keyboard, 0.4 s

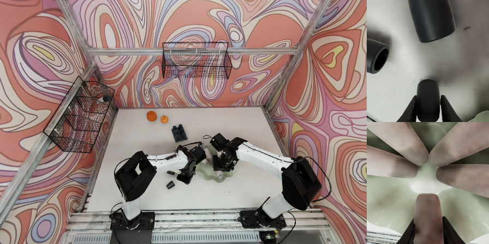R 176 816 342, -15 99 1, 99 15 -6, 32. L 12 865 310, 1 100 -1, 44 1 90, 31. Camera 896, 0 78 63, 100 1 0

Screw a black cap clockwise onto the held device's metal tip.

R> a65 r28 w82 i1 e28 j18 x32 L> a1 r37 s1 i4 l6 x31
